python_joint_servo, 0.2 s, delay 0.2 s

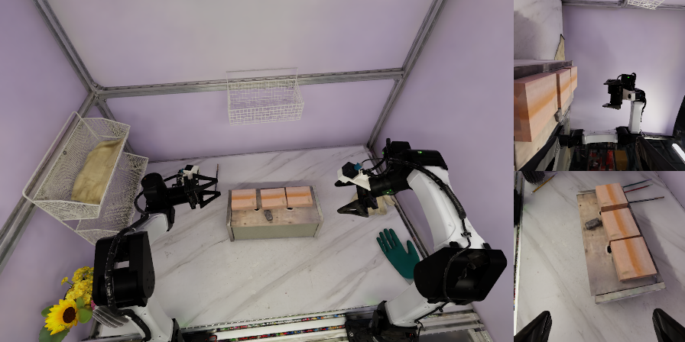R joints -9 95 97 -87 -49 -84, 319 -213 274, 15 75 -64, 98 -20 -1, 89. L joints 4 106 60 43 84 -88, 408 166 241, 18 -98 -1, 3 -1 100, 61. Camera -50 55 882, 63 -4 -78, -8 -100 -2
right.servo_j([-0.153, 1.665, 1.691, -1.519, -0.858, -1.467])
right.gripper.move(0.089)
left.servo_j([0.068, 1.853, 1.046, 0.753, 1.458, -1.544])
left.gripper.move(0.061)

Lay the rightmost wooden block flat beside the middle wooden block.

finish()
